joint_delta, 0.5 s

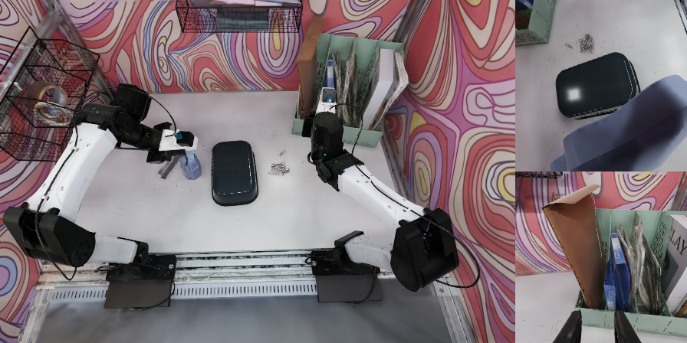R joints 24 66 41 13 31 5, 376 -237 275, 97 -14 -18, -15 -99 1, 28. L joints -13 78 80 -72 35 85, 252 147 253, 15 -62 -77, -95 14 -29, 6. Camera -187 -44 882, 51 -1 -86, -3 -100 -1

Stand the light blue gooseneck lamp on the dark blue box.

R500500500500500500501 L377634641509513520494
